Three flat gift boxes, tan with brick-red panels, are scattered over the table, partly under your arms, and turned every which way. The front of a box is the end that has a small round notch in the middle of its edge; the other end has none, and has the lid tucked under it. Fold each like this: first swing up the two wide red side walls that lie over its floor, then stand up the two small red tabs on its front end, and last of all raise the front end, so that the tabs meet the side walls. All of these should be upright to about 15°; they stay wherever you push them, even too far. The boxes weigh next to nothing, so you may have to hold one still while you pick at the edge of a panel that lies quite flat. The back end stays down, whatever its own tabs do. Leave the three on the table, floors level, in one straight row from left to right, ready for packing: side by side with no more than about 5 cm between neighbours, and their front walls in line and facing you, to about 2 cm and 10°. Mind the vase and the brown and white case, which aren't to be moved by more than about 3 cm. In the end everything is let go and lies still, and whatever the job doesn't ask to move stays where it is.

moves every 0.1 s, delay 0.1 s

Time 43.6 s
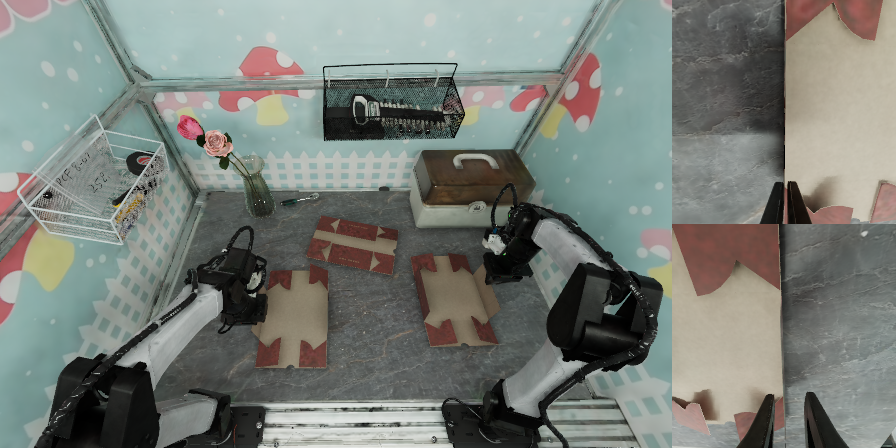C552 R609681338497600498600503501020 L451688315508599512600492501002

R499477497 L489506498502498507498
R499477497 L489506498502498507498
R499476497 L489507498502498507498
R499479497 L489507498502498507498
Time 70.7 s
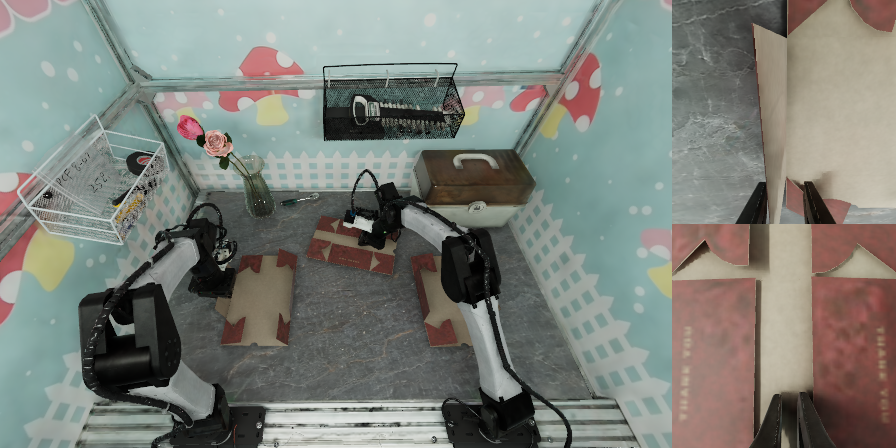C552 R522698382449585513524500597010 L426687329500600499600500499024

R500505497 L500504503
R500505497 L500504502
R500505497 L500504502499500500476
R500505497 L500503501499500500476
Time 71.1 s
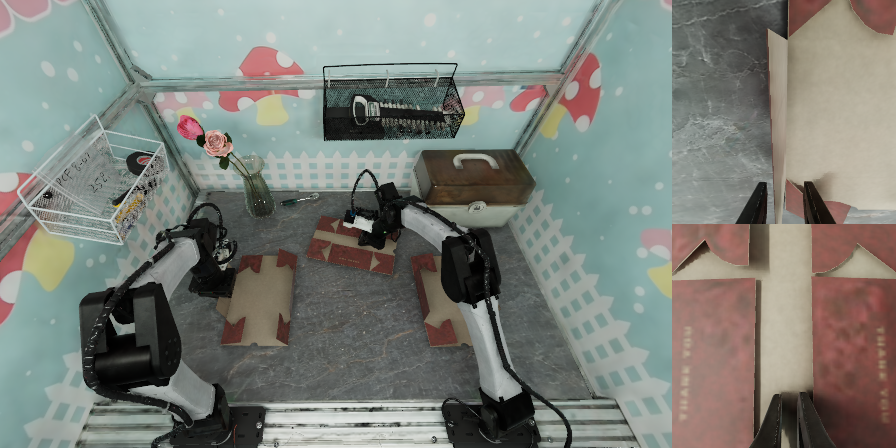C552 R522698382449585513524500597010 L426687330500600499600500499007

R500505497 L500501501500500500492
R500505497 L498501501
R500505497 L497501501
R500505497 L498501501
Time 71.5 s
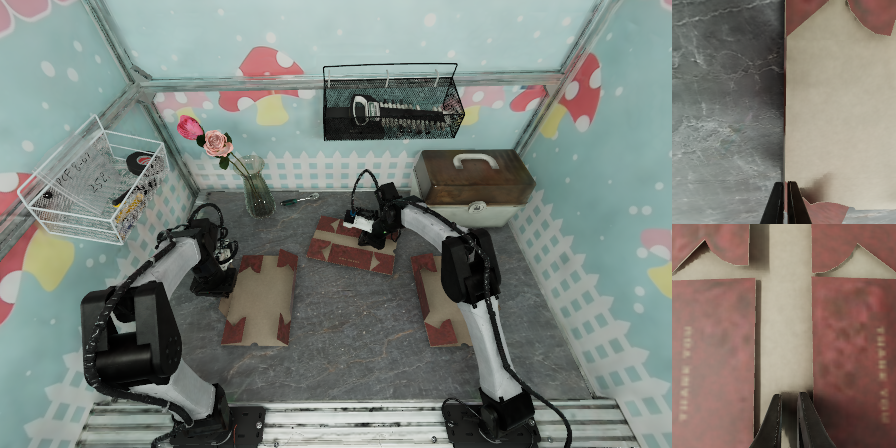C552 R522698382449585513524500597010 L426687330501600499600499499002

R500505497 L498501501
R500505497 L498501501
R500505497 L498501501
R500505497 L498501501
R500505497
R500505497
R500505497
R500505497
R500505497
R500505497
R500505497
R500505497
R500505497
R500505497
R500505497
R500504494 L499501500499500501520
R500504491 L499501500499500501520
R501504481497499495500 L500498500500500500515
R500504473496499491500 L502491500
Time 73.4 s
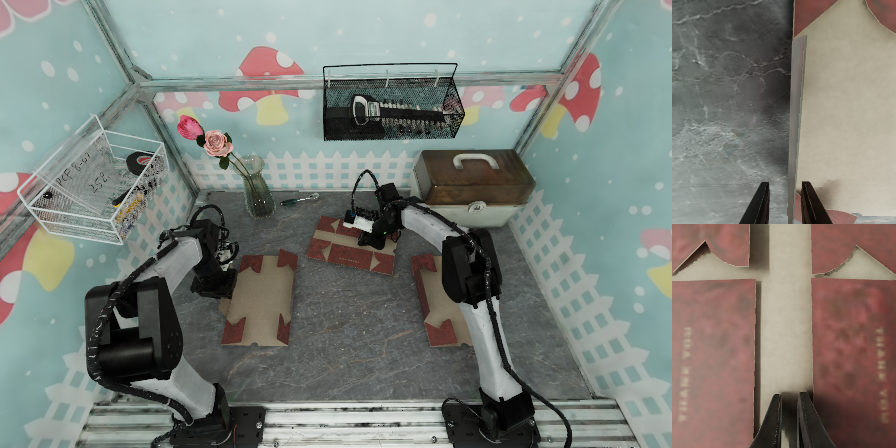C552 R522698382448585514524499597010 L425689330499600497600501499020

R500505462494499486500 L503475500
R501505451491500483500 L503460500
R504505455490500485500 L504459500
R508506451488501483500 L504456498
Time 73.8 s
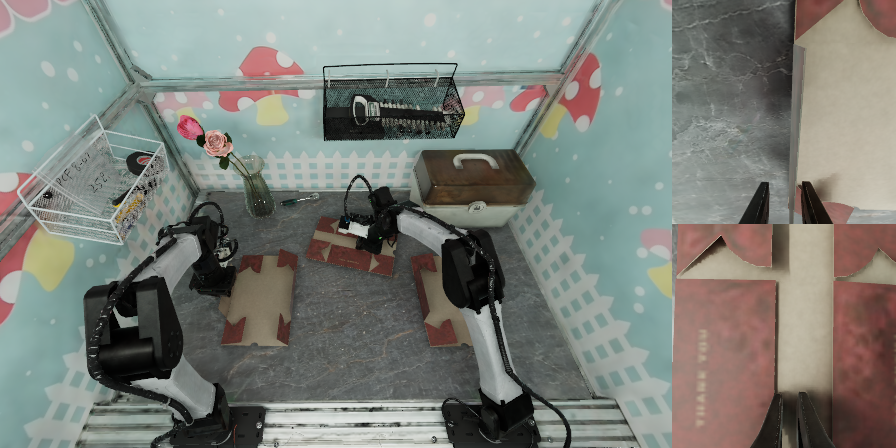C552 R520698377455588516523494597009 L425686331499600497600501499021

R512506447488502480500 L505457493
R513506441486502478500 L517465483501500497506
R514506438485501478500 L530473475503500497506
R516506444485501480500 L534481470503500497500
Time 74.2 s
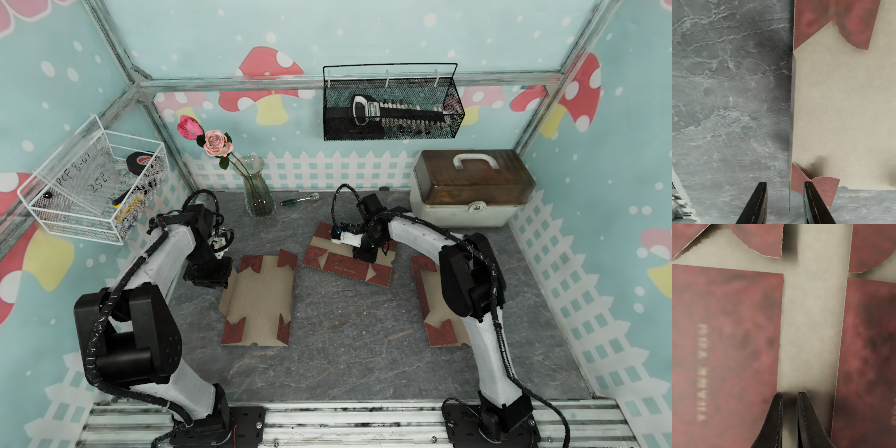C552 R517698369467593515523492597009 L426677332498600499600502499025

R519506445485502480500 L539487468503500496507
R520506444485502480500 L538492470503498495507
R521506444484502481500 L535494473504497495500
R521506443484502481500 L537494475505497495506
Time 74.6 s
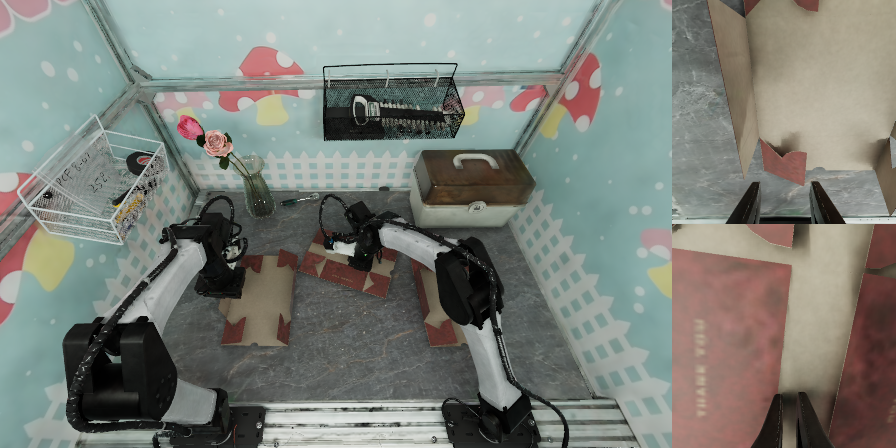C552 R516698361479597514522490597009 L437675323498600501600502496032

R522506443484502481500 L539494477506496494506
R522506445484502482500 L537494479506497494500
R522506447483501483500 L537496479506496494500
R523506450484501486500 L536497480505495494500
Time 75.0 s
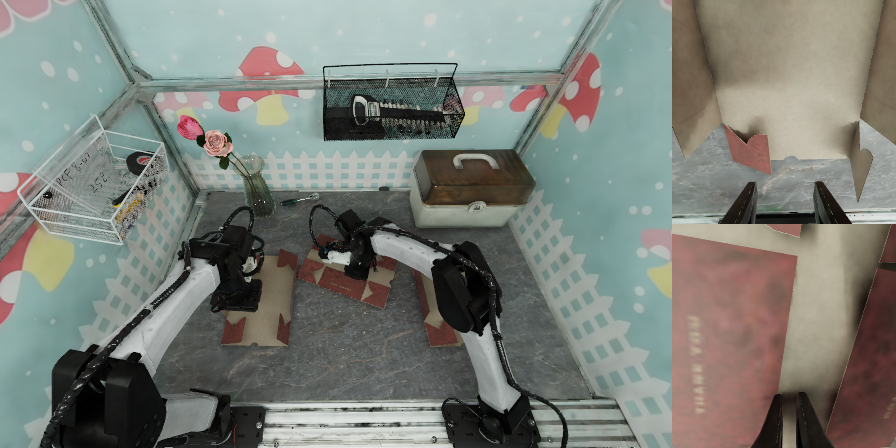C552 R516698354489598513523489597009 L448675316500600505600501495038

R523505453484501487500 L535499481505496494500
R523506456484501489500 L524497487504495494500
R523506460484500490500 L520498490503495494500
R523506462485500491500 L518499491503496495500
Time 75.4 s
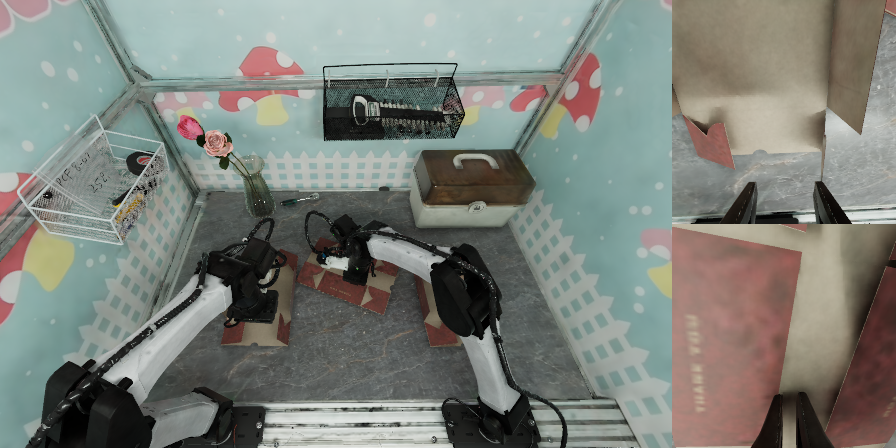C552 R516698350493599513523489597009 L458676311502600508600499496038

R522506462485500491500 L518500490503497495500
R522506463485500491500 L517499490503498495500
R521506465485500491500 L513497493503497496500
R521506465485500491500 L511497494503498496500
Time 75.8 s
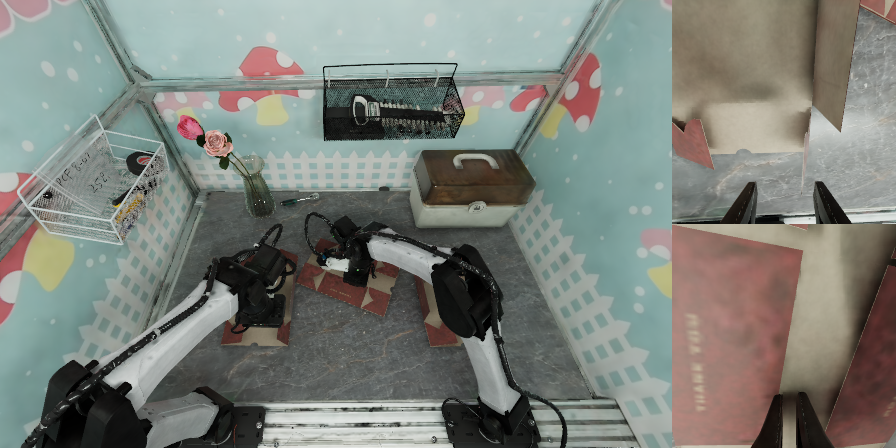C552 R516698349494599512524490597009 L463677309503599509600497498038

R521506465485500491500 L510497494503498496500
R521506464485500491500 L509498493503498497500
R521506464485500491500 L509497493503499497500
R521506464485500491500 L507496495502499497500
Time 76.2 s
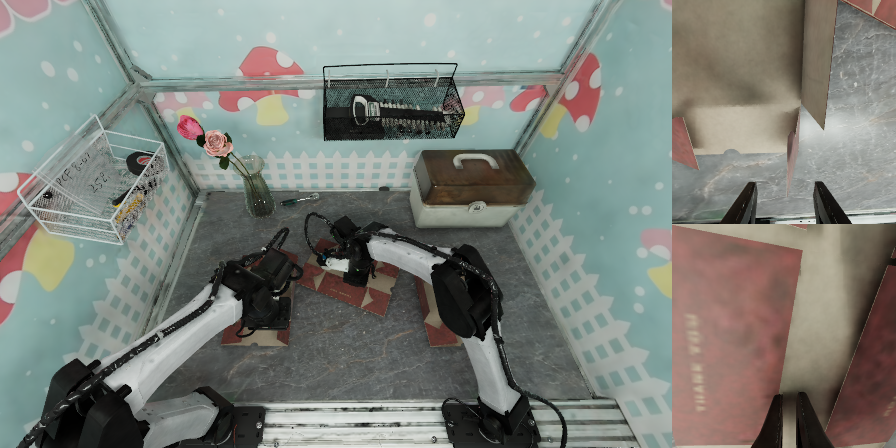C552 R516698349494599513524489596009 L466678308504599511600496498038

R521506464485500492500 L503496496502499497500
R521506464485499492500 L502495497502499497500
R521506465485499492500 L501495496501499497500
R521506466485499492500 L501495496
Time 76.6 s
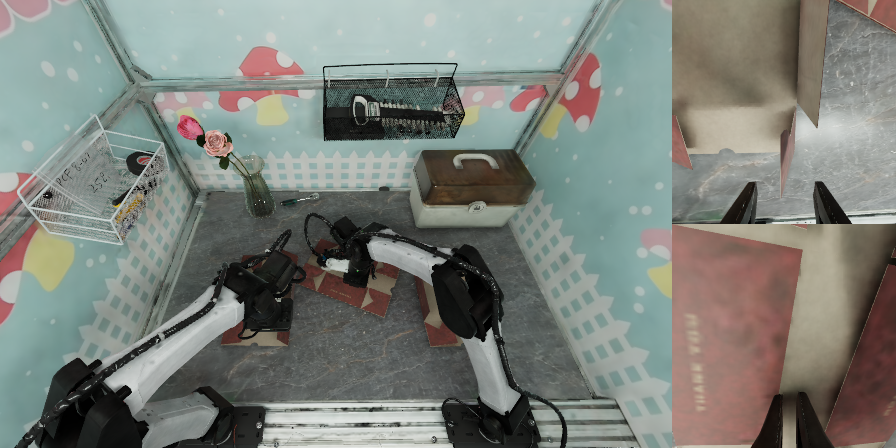C552 R516698349494599512524489596009 L467678308504599511600496499038

R521506466485500492500 L501495496
R521506466485500492500 L501496496
R521506466485500492500 L501498496
R521506466485499492500 L501500497
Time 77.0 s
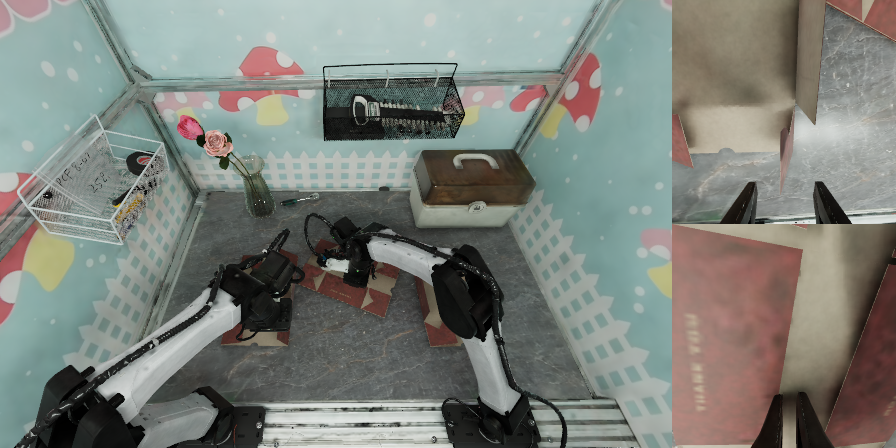C552 R516698349494599512524489596009 L467677308506599514600494500038

R521505466485499492500 L501500498
R521506466485499492500
R521506466485500492500
R521506466485499492500
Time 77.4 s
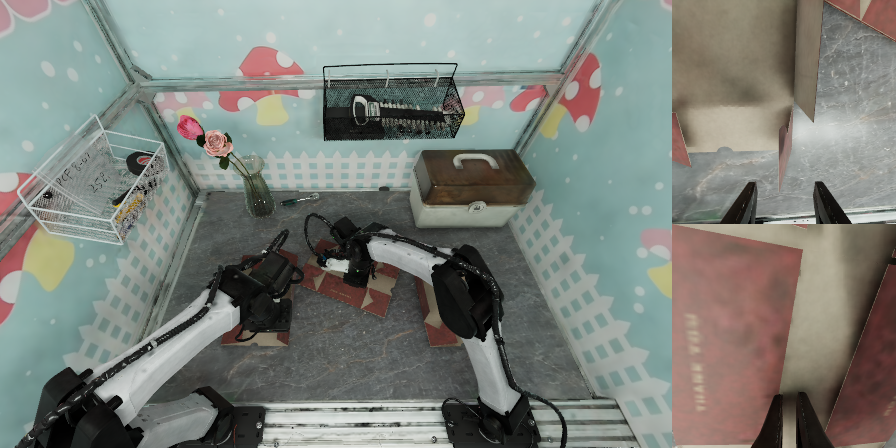C552 R516698349494599512524489596009 L467677307506599513600494500038

R521506466485499492500
R500500500500500500500
hold
hold
hold
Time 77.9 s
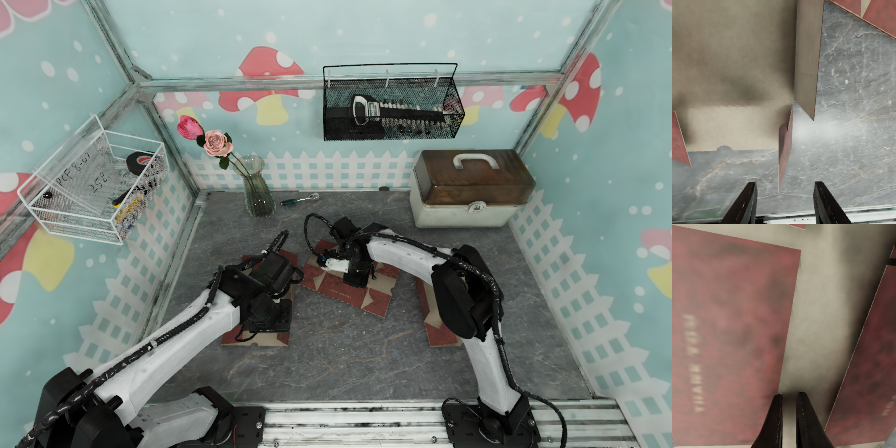C552 R516698349495599513524489596009 L467677307506599512600494500038

R500500498
R501500498
R500494498 L503515500
R501488498 L505529499502500500500
R501488498 L505529498
R502483494497502499518 L506530502
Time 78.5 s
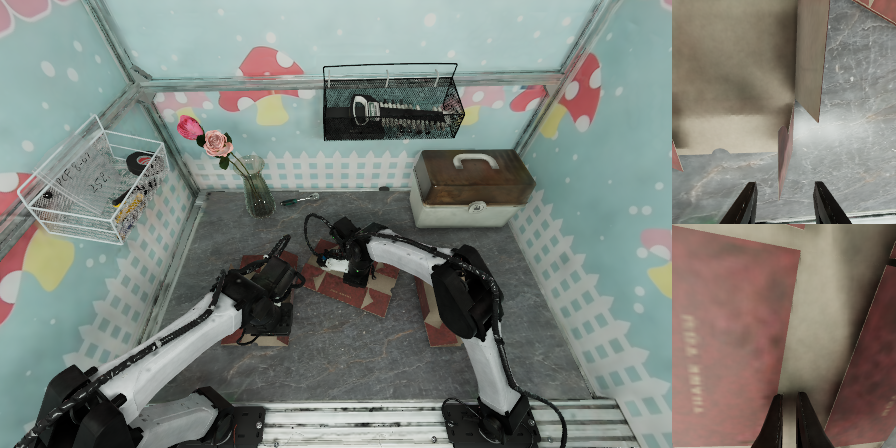C552 R516698349495599513524489596009 L467682305506599511600494499038

R503478489496504498518 L506529508503499499500
R504476483495506498528 L504523508
R504475482496507498519 L503514506
R503474484497509499528 L503504507503499499500
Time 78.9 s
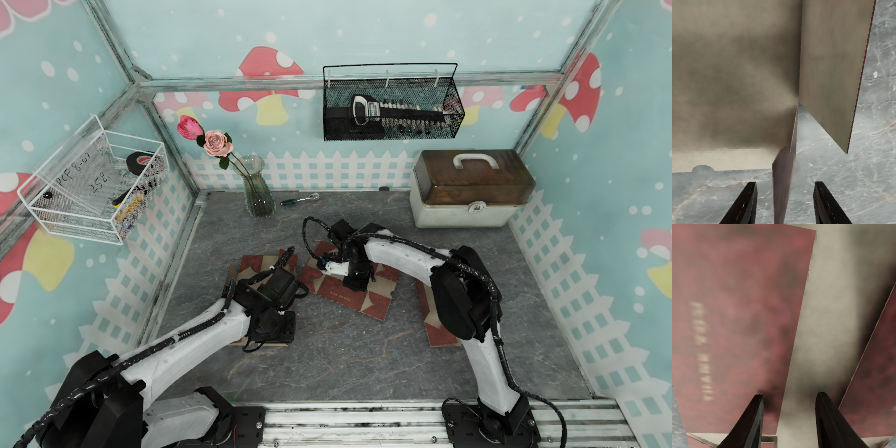C552 R517698344499600507526493596040 L468690305506599511600494499038

R504473483498509499519 L502503505
R502473483499509500529 L504503503
R501474483500509500519 L507502502
R501473489501507501510 L505502501500500501479
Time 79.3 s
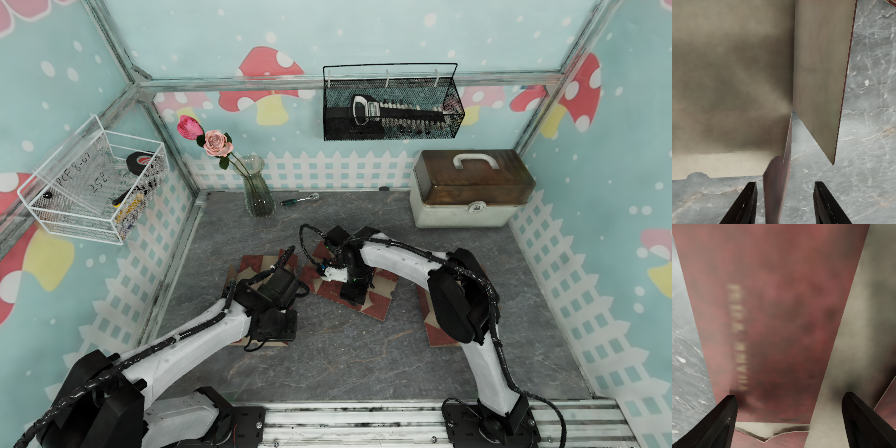C552 R518698337504600501533498595077 L469690306507599513600493499038

R501473495502505502500 L503502502501499501479
R501472502503504503500 L501500504501499501488
R501471506504503504500 L501500504
R500471507505502504500 L500500503
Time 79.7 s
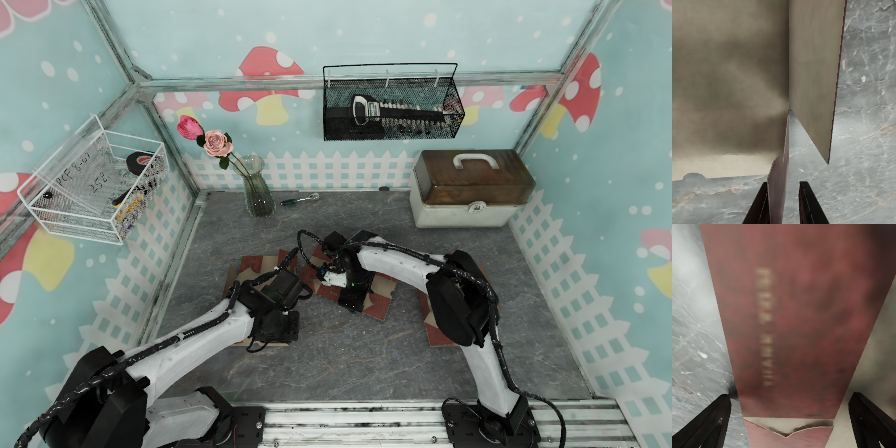C552 R518698334507600498536499593082 L470690305507599512600493499017

R500472507505501505500 L500500504
R499473508505501505500 L500499504501499500483
R498478507504501504500 L501499503501500500483
R499488504502500502500 L501498503501500500495
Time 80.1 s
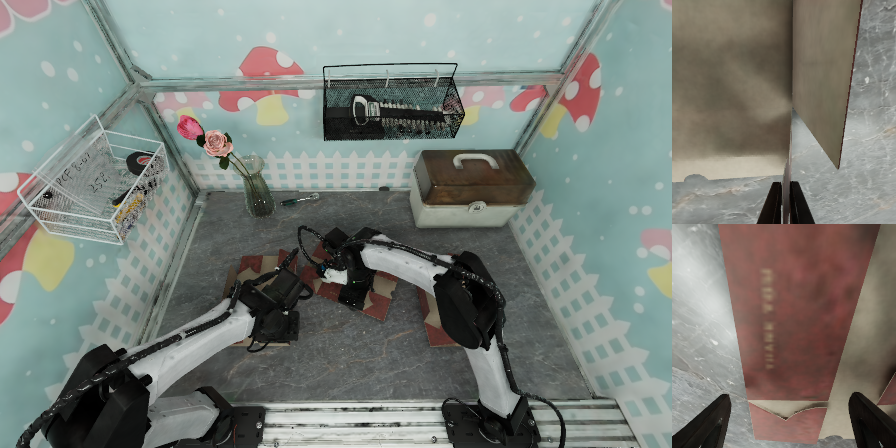C552 R518693334504600501537498593082 L470691306507599513600493499003

R499496504
R500500503
R499500503
R499501502
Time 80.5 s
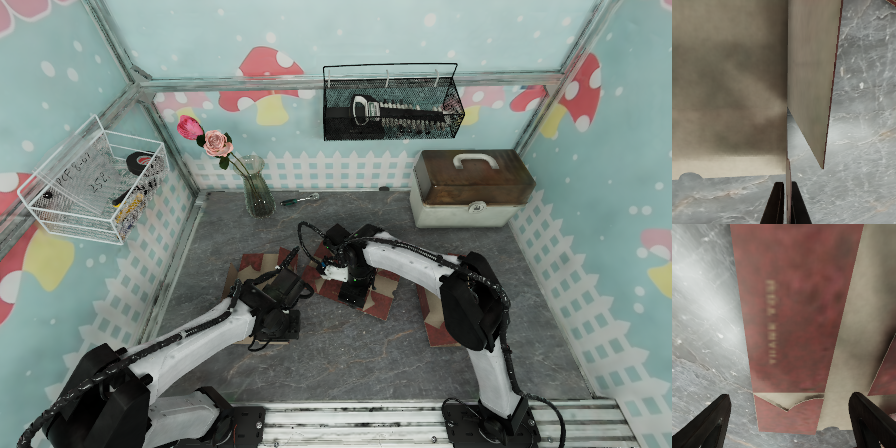C552 R518691334503600502537497593082 L470690307507599513600493499002

R499502501
R500502501 L500499500500500500521
R500502501 L500499500500500500521
R500502501 L501500500500500499515
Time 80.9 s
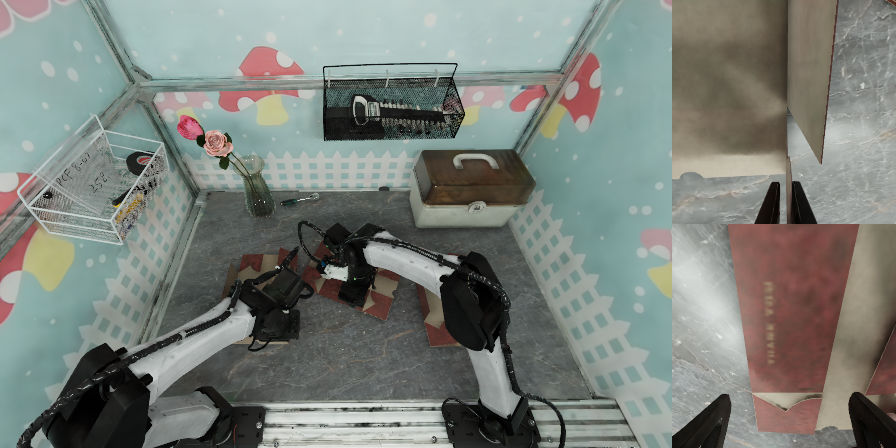C552 R518691335503600502537497593082 L470690307506599514600494499021

R499502500
R499502500
R500502500
R500502500 L501499499
R500502500 L501497499
R500502500 L501482499
R500502500 L501467499
R500502500 L501467499
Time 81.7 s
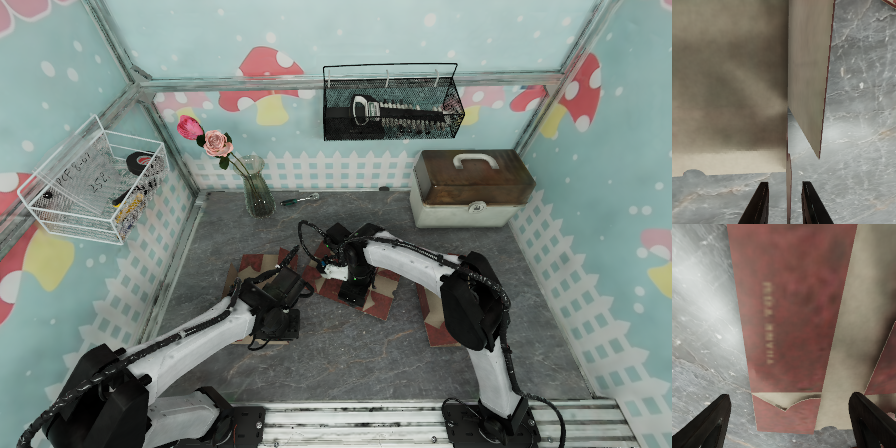C552 R518691335503600502537497593082 L470688307506599513600494499021

R500502500 L499467496
R500502500 L496470491
R500502500 L489476505497502501500
R500502500 L483481519498504500500
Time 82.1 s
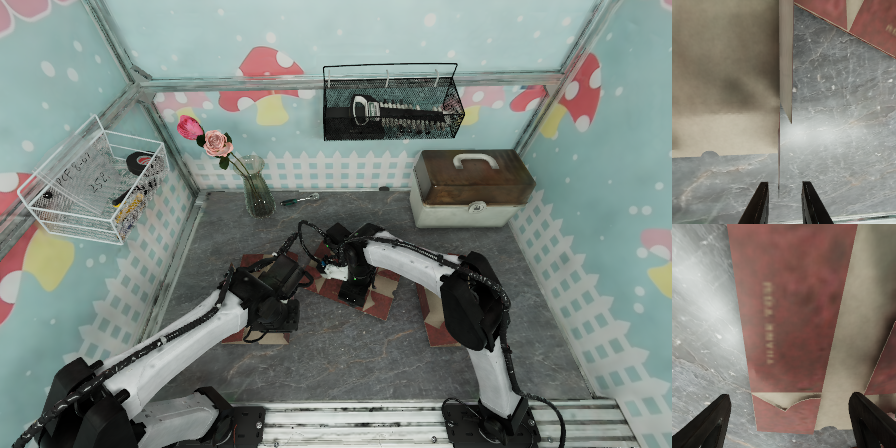C552 R518691335503600502537497593082 L471677309507599515600493499021

R500502500 L477489528497506499500
L481495532496510499493
L487497534496512498493
L492496536497513497500
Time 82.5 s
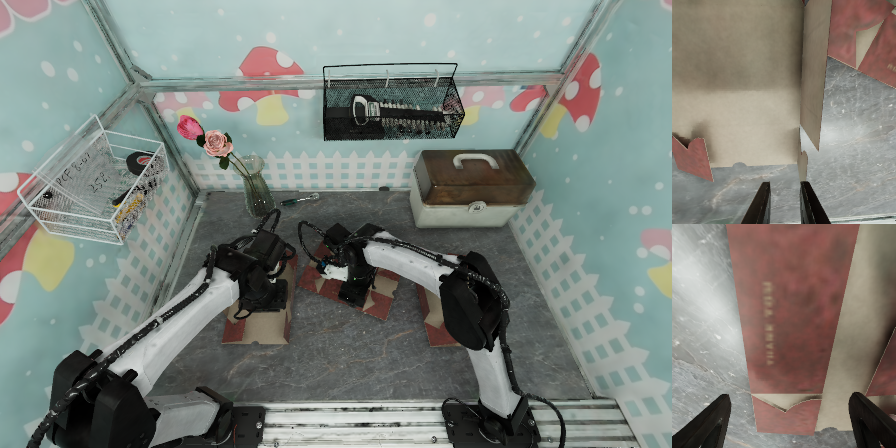C552 R518691335503600502537497593082 L463673319507599514600493498017

L496497538498513497500
L498499539498512497500
L500500539498512497500
L503503539498511496493
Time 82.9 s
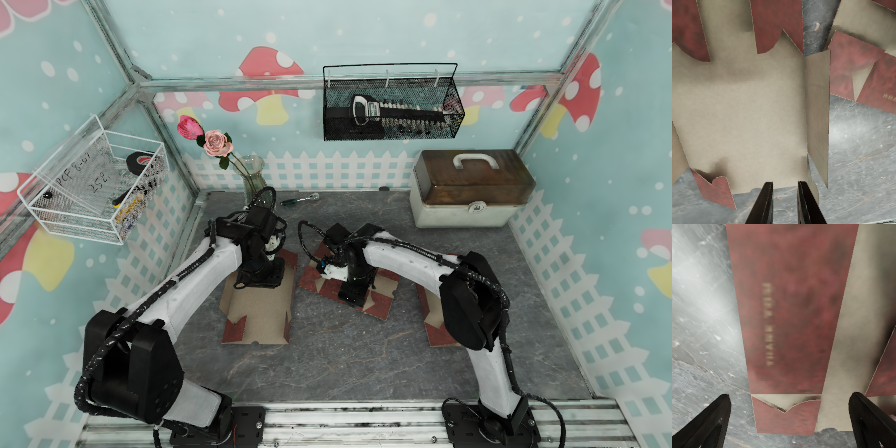C552 R518691335503600502537497593082 L461672333509599512599492489015

L506504539498510496493
L509506538497510496500
L514509537497510496500
L518513534497509496500
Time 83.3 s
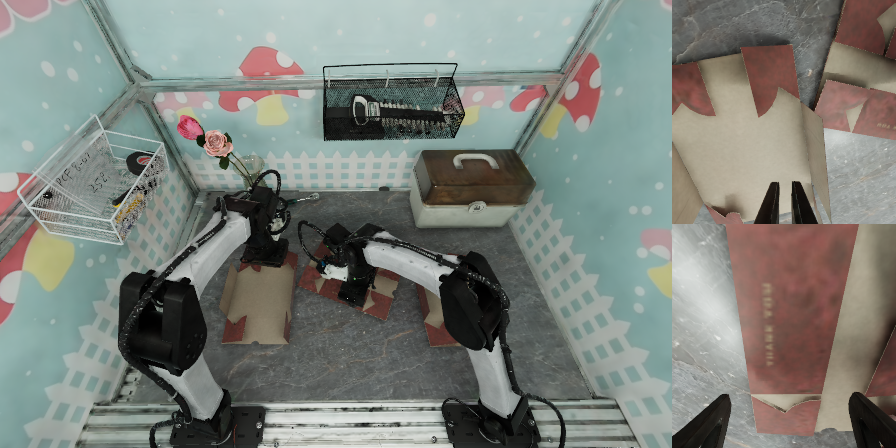C552 R518691335503600502537497593082 L463673350512599510597490480007

L520515531497509496500
L526518526497508496500
L531521522497508496500
L534521516496508496500
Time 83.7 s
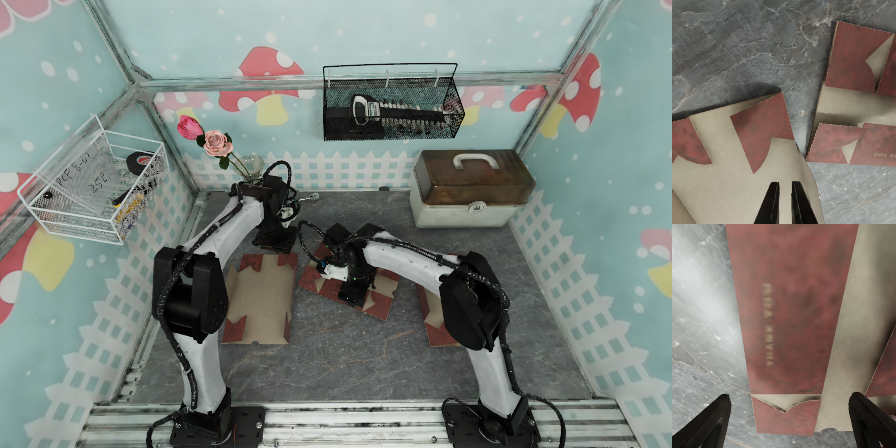C552 R518691335503600502537497593082 L468678361514599509596488474007

L527517509497507497500
L523515504497505497500
L520513500497504497500
L520513502498504497500
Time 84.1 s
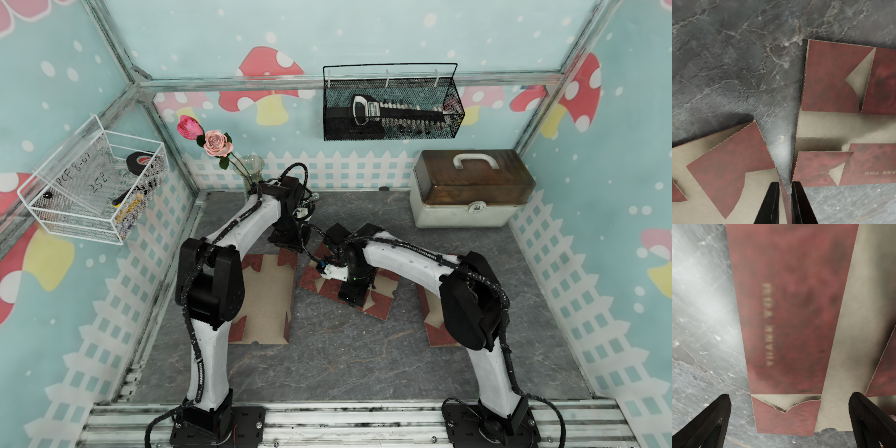C552 R518691335503600502537497593082 L476682363516599506594487468007

L519514501498504497500
L517513501498503497500
L515511502498502497500
L514510503499502497500
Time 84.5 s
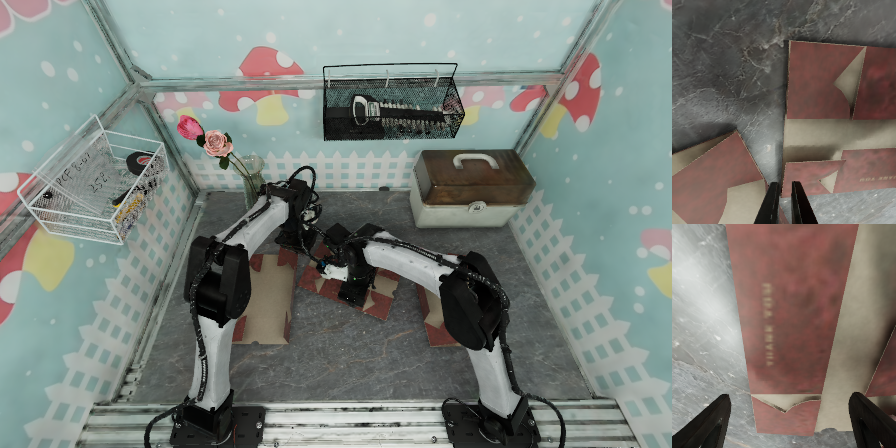C552 R518691335503600502537497593082 L480685363516599504593486466007

L514510502499502497500
L514510502499502497500
L513510502499502497500
L511508502499501497500
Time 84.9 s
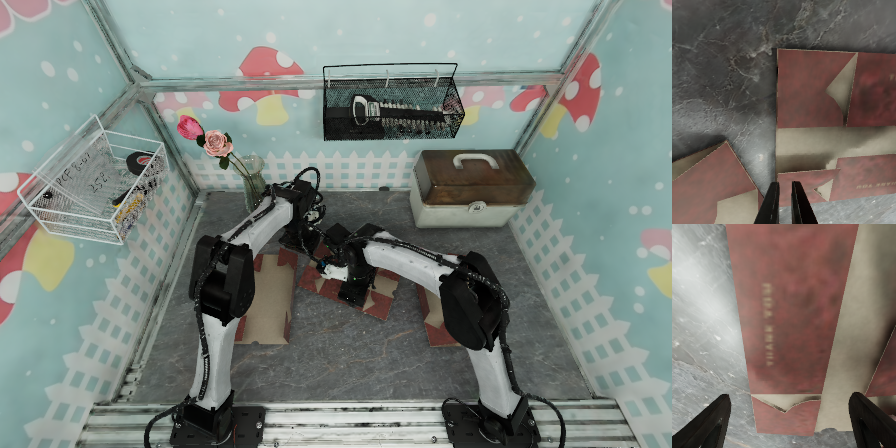C552 R518691335503600502537497593082 L482687364517599504592486464007

L508507501498500497500
L507506501499500497500
L506506500499500497500
L505506500
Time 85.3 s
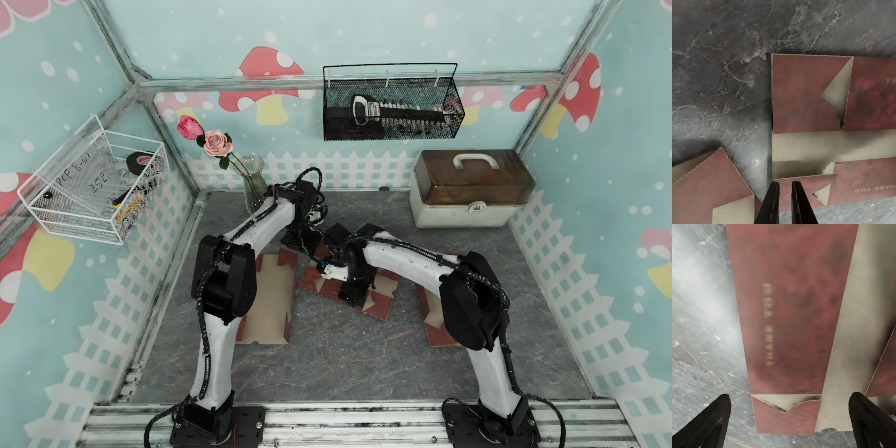C552 R518691335503600502537497593082 L483687364517598504592486464007

L505506499498500498500
L504506498
L503506498
L502502499
